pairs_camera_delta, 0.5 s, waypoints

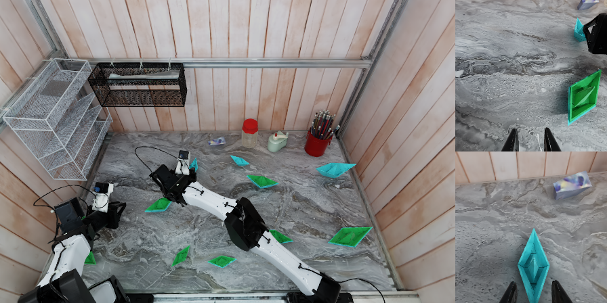R -157 76 1043, 17 -36 92, 98 13 -13, 32. L -374 188 882, 28 -26 92, 96 10 -27, 19. Camera 901, -1 -65 -76

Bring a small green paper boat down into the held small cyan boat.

R: position x=+1 y=-2 z=-2 rotation rx=+0.6 ry=+0.5 rz=+0.7 grip=+1 | L: position x=-80 y=+14 z=-4 rotation rx=-10.3 ry=-30.7 rz=-35.2 grip=-1
